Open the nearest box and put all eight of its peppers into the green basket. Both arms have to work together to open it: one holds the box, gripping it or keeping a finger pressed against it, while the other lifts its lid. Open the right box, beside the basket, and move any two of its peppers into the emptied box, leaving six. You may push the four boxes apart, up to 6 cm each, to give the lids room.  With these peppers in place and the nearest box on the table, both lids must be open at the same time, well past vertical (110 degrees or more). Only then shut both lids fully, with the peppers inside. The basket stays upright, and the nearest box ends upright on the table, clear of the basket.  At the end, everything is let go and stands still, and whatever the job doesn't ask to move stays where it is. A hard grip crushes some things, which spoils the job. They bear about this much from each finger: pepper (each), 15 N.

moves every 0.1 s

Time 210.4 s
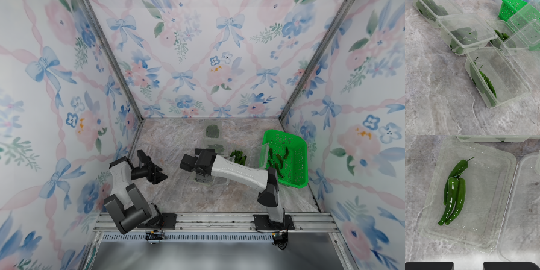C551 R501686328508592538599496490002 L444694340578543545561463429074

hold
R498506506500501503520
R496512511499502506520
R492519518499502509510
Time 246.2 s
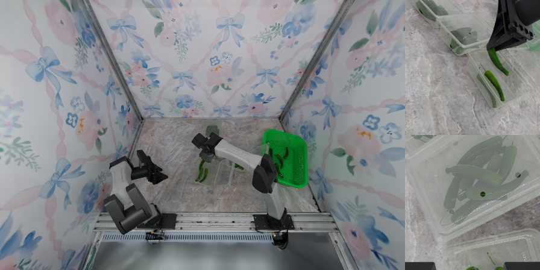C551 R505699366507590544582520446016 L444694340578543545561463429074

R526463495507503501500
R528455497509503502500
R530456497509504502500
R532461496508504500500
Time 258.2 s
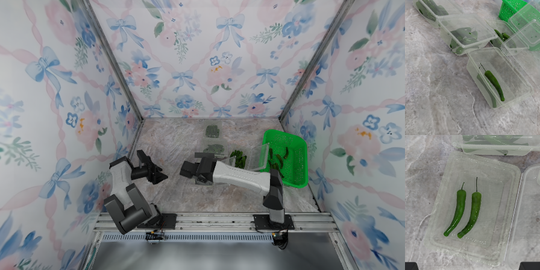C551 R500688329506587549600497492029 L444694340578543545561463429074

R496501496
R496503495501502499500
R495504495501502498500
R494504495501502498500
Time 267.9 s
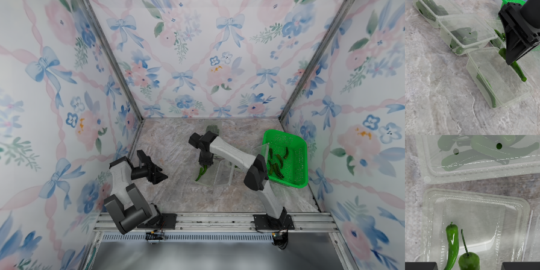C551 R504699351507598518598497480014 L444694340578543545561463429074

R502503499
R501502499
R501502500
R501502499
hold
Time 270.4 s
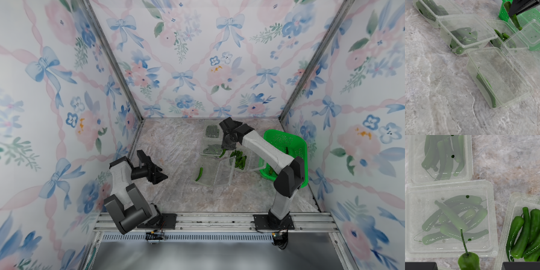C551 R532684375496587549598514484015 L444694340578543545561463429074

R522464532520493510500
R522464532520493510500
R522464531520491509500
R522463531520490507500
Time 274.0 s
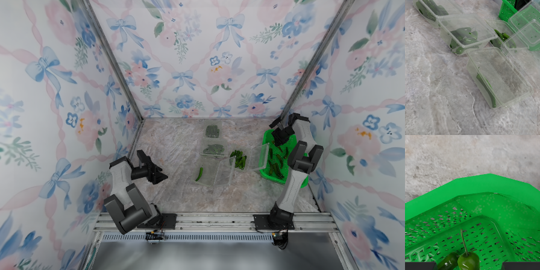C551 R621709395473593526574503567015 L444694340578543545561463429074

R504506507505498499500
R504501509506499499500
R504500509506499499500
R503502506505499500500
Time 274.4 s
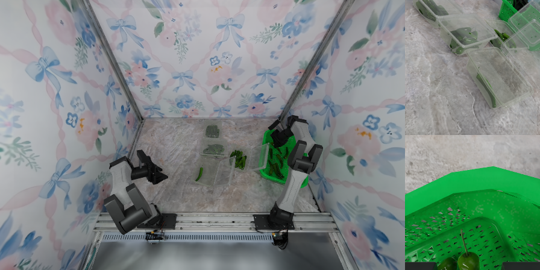C551 R621713395473593526574502567015 L444694340578543545561463429074

R503501506504499500500
R503500506505499500500
R502501507505499500500
R502501505504499500500
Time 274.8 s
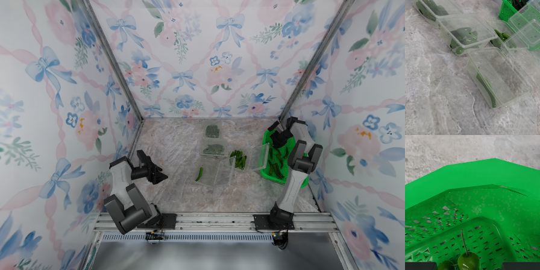C551 R622716395473593527574502567015 L444694340578543545561463429074

R502497506504500500514
R502494507504500500509
R502494505504500500510
R501494504503500500500
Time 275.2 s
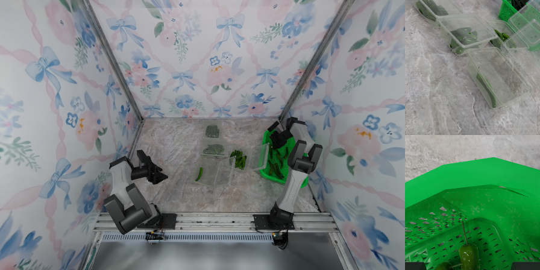C551 R622716395474592527574501567023 L444694340578543545561463429074

R501494504503500500505
R501493504503500500500
R501493503
R500493502
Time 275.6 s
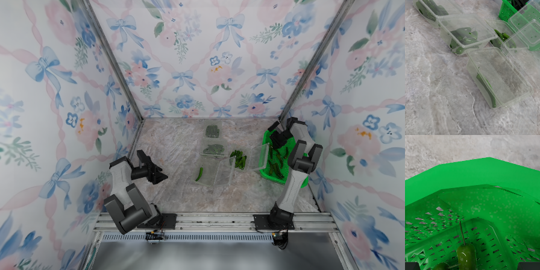C551 R622716396474592528574500567028 L444694340578543545561463429074

R499494502
R499494502
R499494501
R499495501
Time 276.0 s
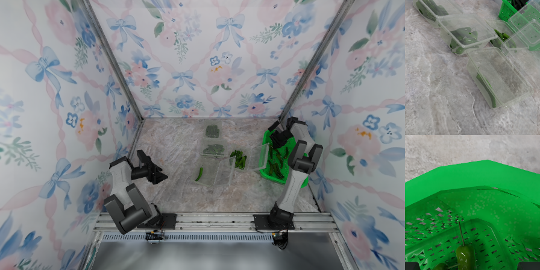C551 R622716396474592529574500567028 L444694340578543545561463429074

R499496501
hold
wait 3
R500490499
R500478499
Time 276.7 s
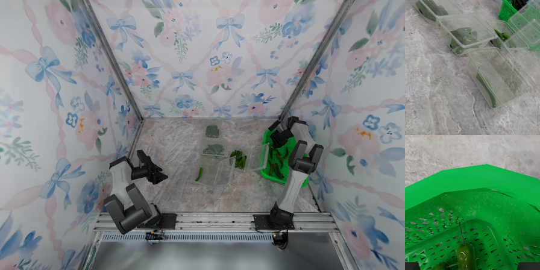C551 R622714397474592530574499567028 L444694340578543545561463429074

R497465499
R493456500
R483457496499501501505
R475461491498503502505
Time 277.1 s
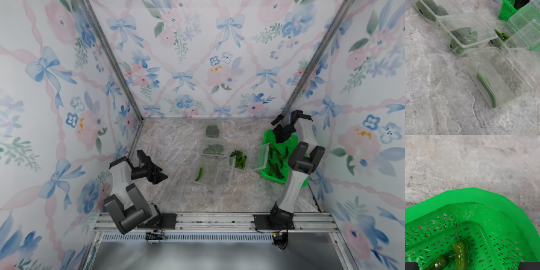C551 R622701399475591534574495567030 L444694340578543545561463429074

R465466489499506502505
R460468491501509502500
R460470493502512502500
R464473496503513501500
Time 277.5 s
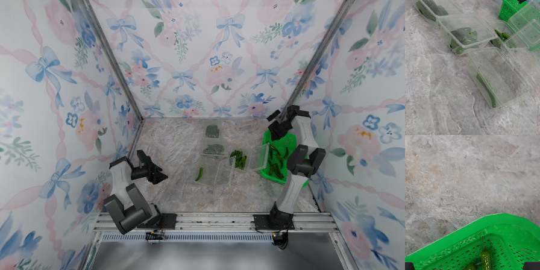C551 R609689396474589538577495563032 L444694340578543545561463429074

R467478499504514500500
R467482499503514500500
R466484498503514500500
R465484497504514500500
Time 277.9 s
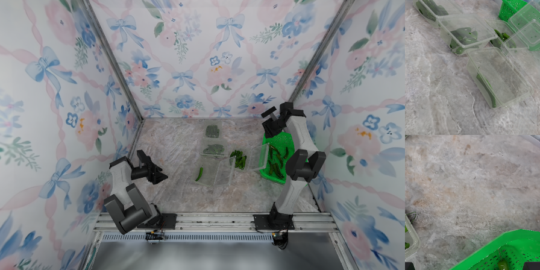C551 R597682396477587544583493556032 L444694340578543545561463429074

R465486495504514500500
R465486493504514499500
R465488492502513499500
R464491491499511499500
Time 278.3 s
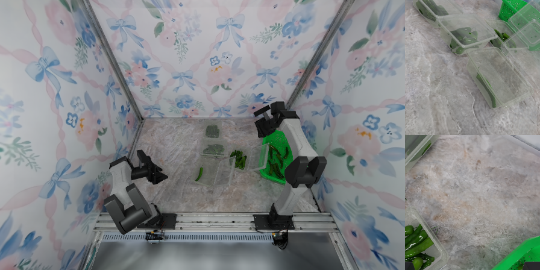C551 R584676393481585549587492549032 L444694340578543545561463429074

R464495489496509499500
R465498486494508499500
R466498482493507499500
R466497479493507499500
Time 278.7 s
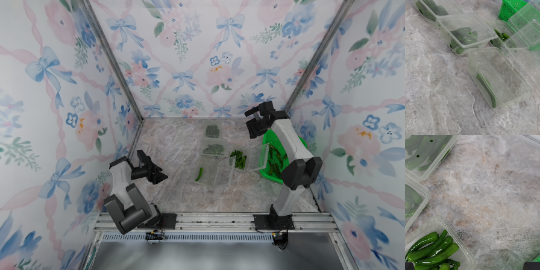C551 R570675389481586547588494547032 L444694340578543545561463429074

R466497478492506499500
R466497476492506499500
R466498476493506499500
R466502475493506499500
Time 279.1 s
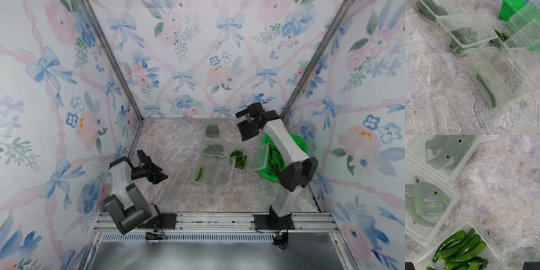C551 R557674383480589542588497547032 L444694340578543545561463429074

R467504474492506498500
R467503473492506498500
R468503473492506498500
R468504474493506498500
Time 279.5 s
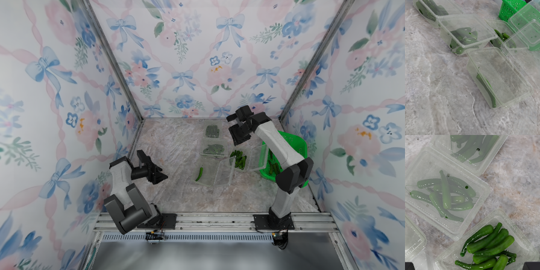C551 R545674374480591537588501547032 L444694340578543545561463429074

R469507474493506498500
R469509473492506497500
R470510473493509497500
R470511473495512496500
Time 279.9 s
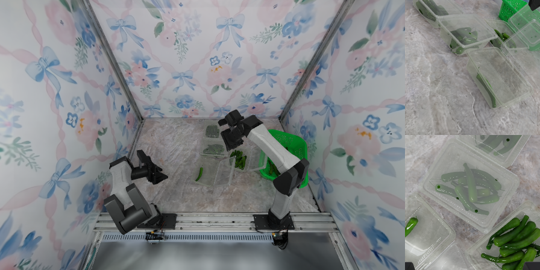C551 R535674367479592533589503546032 L444694340578543545561463429074

R470513473496515496500
R471515473497516495500
R474518471497518495500
R476519471498519495500
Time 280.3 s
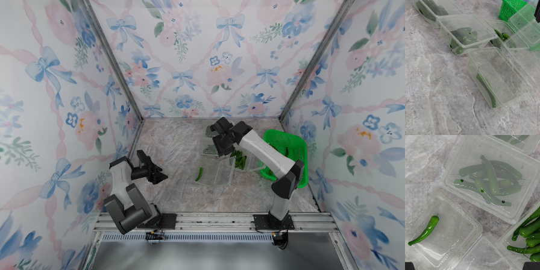C551 R522675356484593534593503536032 L444694340578543545561463429074

R477519471499519495500
R476517471500519495500
R477516472501519495500
R478519471500520495500
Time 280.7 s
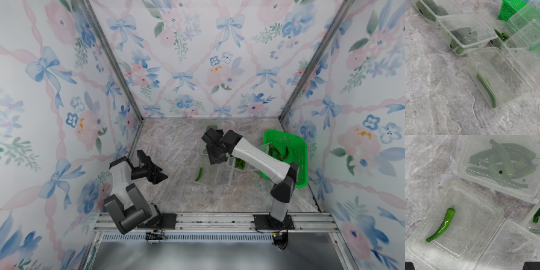C551 R513677346488592536597503524032 L444694340578543545561463429074

R479522471500520494500
R480524473499519493500
R487523482499516493500
R489520486500514494500
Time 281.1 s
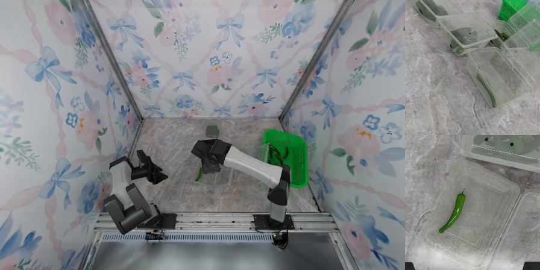C551 R506681336495593536599501512032 L444694340578543545561463429074

R490514489501513495500
R490512490501512495500
R489513490501510495500
R493513493501508495500
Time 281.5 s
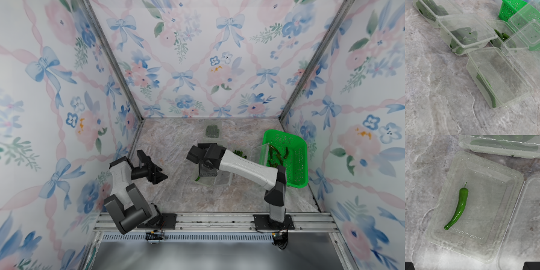C551 R503682332498593537600501503032 L444694340578543545561463429074

R496513495501507494500
R497512497501506495500
R496511497501506495500
R495512496501505495500
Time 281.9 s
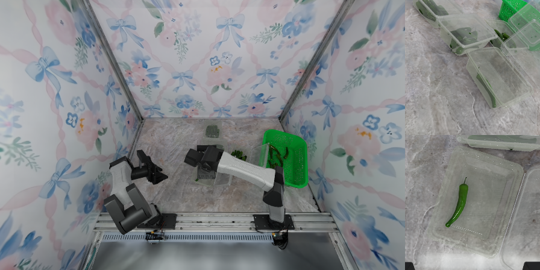C551 R502683330500593537600501499032 L444694340578543545561463429074

R495512495501505495500
R494513495501505495500
R497512498501504494500
R498511500501503495500
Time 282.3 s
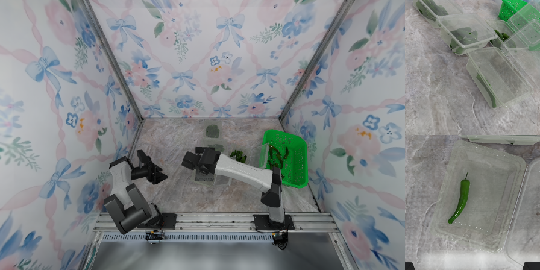C551 R500684328501593537600500496032 L444694340578543545561463429074

R500510502501502495500
R501510503501502495500
R501510503501502495500
R501510503501502495500
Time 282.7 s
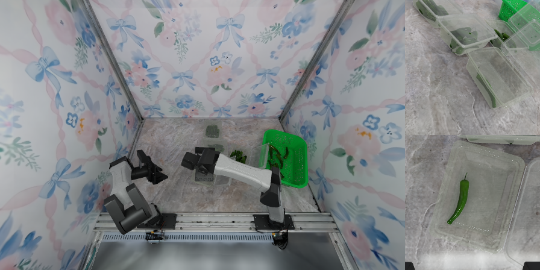C551 R500684328503593537600499495032 L444694340578543545561463429074

R501509502501501495500
R501506501501501497500
hold
hold
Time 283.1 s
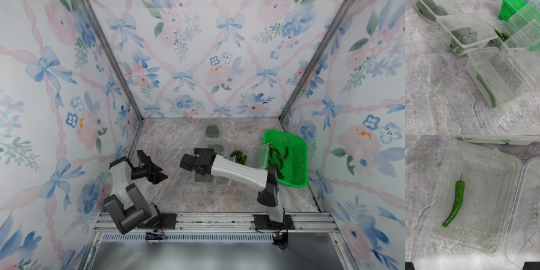C551 R500686329507592538600495494032 L444694340578543545561463429074

hold
hold
R498505507498502503496
R497511514497504505500
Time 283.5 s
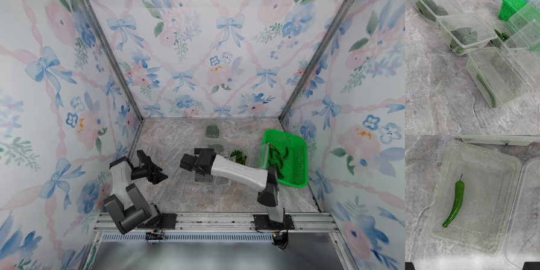C551 R500687329506592538600496494029 L444694340578543545561463429074

R496519522495506507500
R495525527493508509500
R493527530492508511500
R489526528492507512500
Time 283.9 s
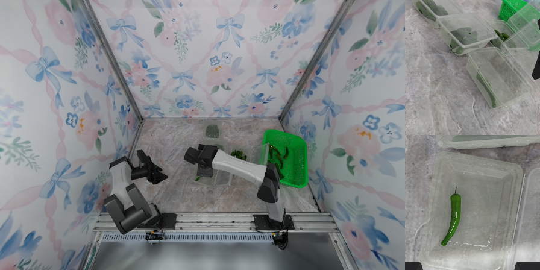C551 R502693337505594533599501484026 L444694340578543545561463429074

R488521518494504510500
R488521515494502509500
R489521513495502508500
R491521513495501507500
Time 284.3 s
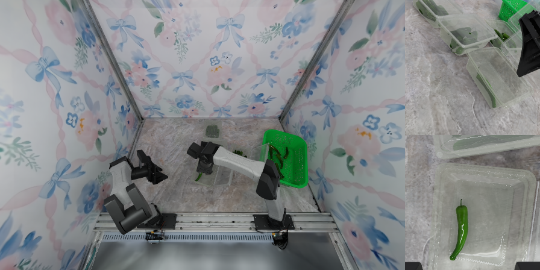C551 R500697343499595530597508478026 L444694340578543545561463429074

R493519512495501505500
R495517512495501504500
R496515509496501504500
R495513508496500504500
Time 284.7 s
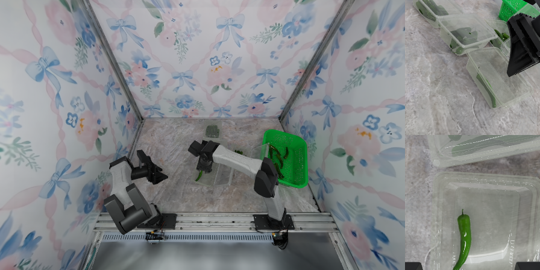C551 R499701347497596528596510475026 L444694340578543545561463429074

R495512507497500504500
R496514507496500504500
R497514507496500503500
R499513505497500502500
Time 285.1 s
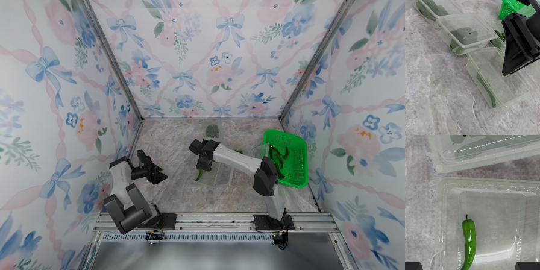C551 R498702349495596527596512473026 L444694340578543545561463429074

R499511502497499501500
R499509500497499501500
R499509500497499501500
R500509500497499501500
R500508500
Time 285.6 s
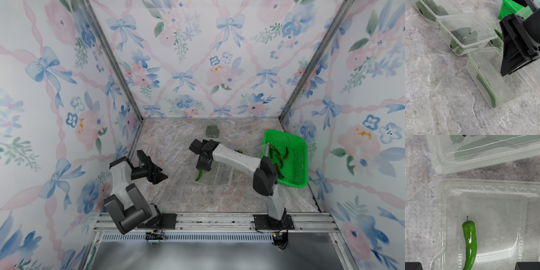C551 R498703349494596526595513473026 L444694340578543545561463429074

R500508500
R500506500
R500503500
hold
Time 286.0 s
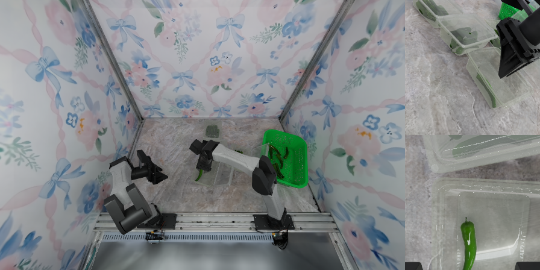C551 R498705349494597524596512473026 L444694340578543545561463429074

hold
hold
R500508503
R499518505
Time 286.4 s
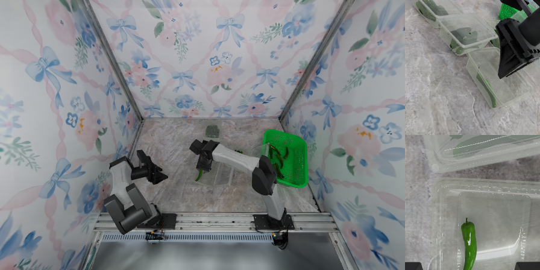C551 R498706349494597524596513474026 L444694340578543545561463429074

R498526507
R496530508
R494527508
R493521508
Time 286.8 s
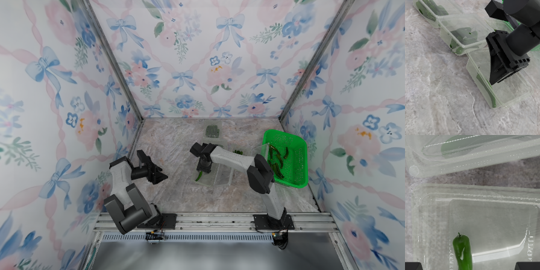C551 R498716351496597523596511473026 L444694340578543545561463429074

R493516508
R494514508502500502500
R496510505
R497507503
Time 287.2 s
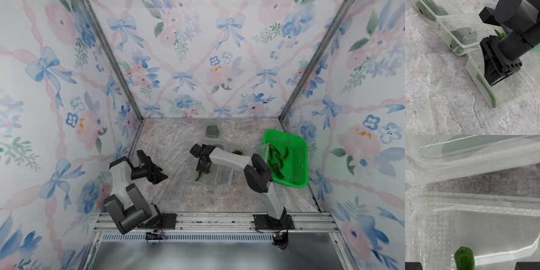C551 R497720352494597524596512473026 L444694340578543545561463429074

R498503502501500501495
R498501502501500501495
R499500501501500500495
hold
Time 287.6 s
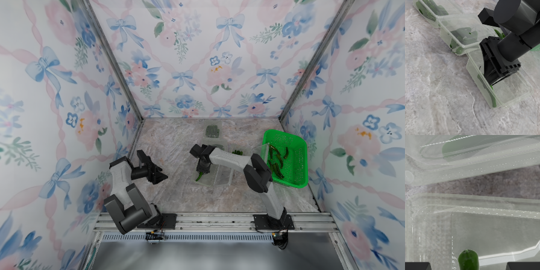C551 R497720353494597524596513473019 L444694340578543545561463429074

hold
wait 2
R499499500500500500495
R499499500500500500495
R499499500500500500495
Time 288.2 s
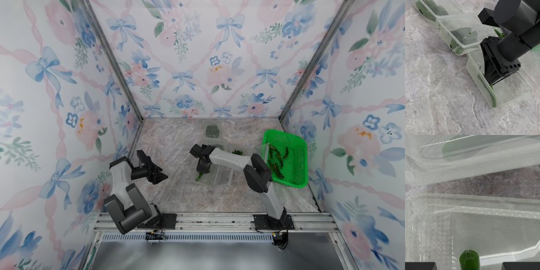C551 R497720353494597524596513473015 L444694340578543545561463429074

hold
hold
hold
hold
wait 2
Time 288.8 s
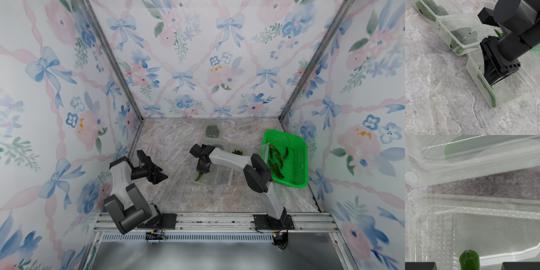C551 R496720353493597524596513473015 L444694340578543545561463429074

hold
hold
R500500499499500500495
R500500499499500500495
R500500500500500500495
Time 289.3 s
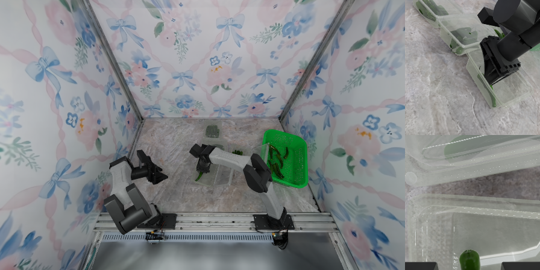C551 R496720353494597524596513473014 L444694340578543545561463429074

R500500500500500500508
hold
hold
R502492499
R503484499
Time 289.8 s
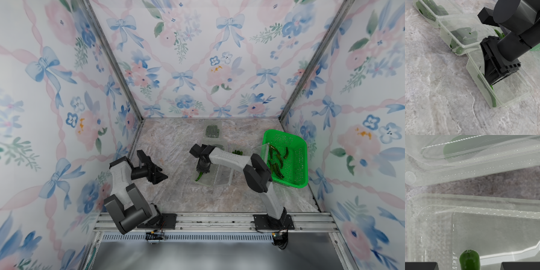C551 R496720353494597524596513473014 L444694340578543545561463429074

R504474499
R504464500
R504456500
R506450499
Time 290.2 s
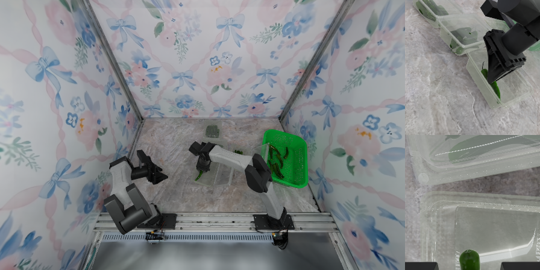C551 R497714352495597523596511473014 L444694340578543545561463429074

R507448498
R509449498
R509461498
R509473498
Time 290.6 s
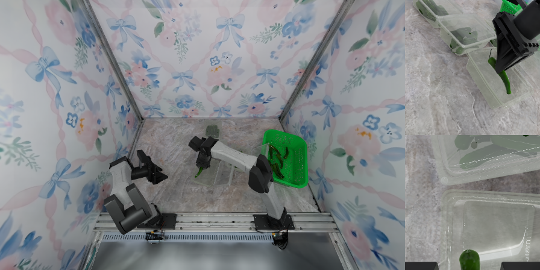C551 R497704353495597524596512473014 L444694340578543545561463429074

R508483498
R506486499
R504486500
R503485501502499502500
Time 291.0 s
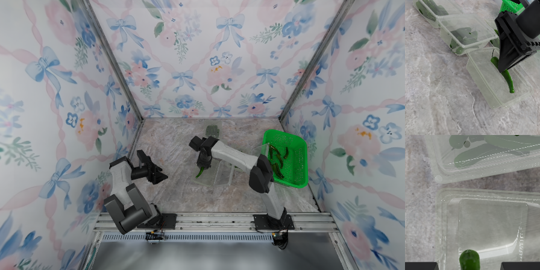C551 R498703352496597522596510473014 L444694340578543545561463429074

R502486501502499502500
R501489501
R500494500
R499498500
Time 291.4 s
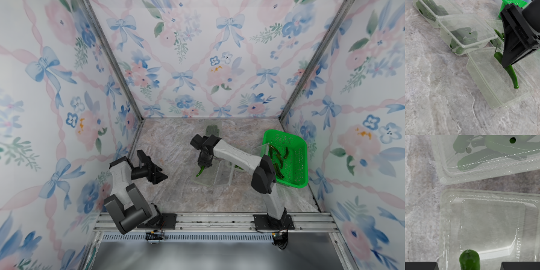C551 R499699352494597524596512474014 L444694340578543545561463429074

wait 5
R499502500
R500502500
R500502500
R500503500
R500503500
R512492501504503501500
R524481503508505502500
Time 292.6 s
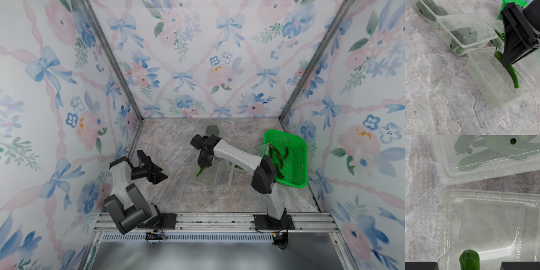C551 R500699352494597524596513474014 L444694340578543545561463429074

R539467504513508503500
R545452511518510505500
R546446516522511506500
R547449517522512506500
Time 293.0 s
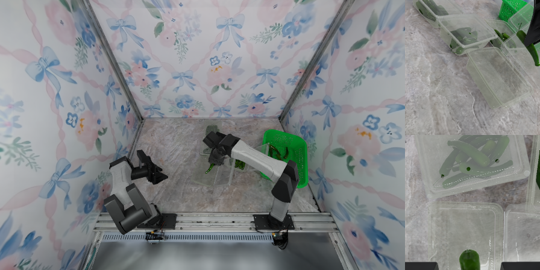C551 R515684352492592539593521469014 L444694340578543545561463429074

R549458515521512504500
R551463514520512503500
R548470513518511502500
R544474512517510502500
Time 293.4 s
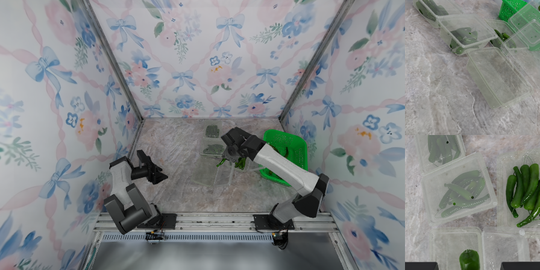C551 R531670354493583556588532464014 L444694340578543545561463429074

R539479512515508501500
R539483510509504498500
R540485509504500496500
R540487507501497494500
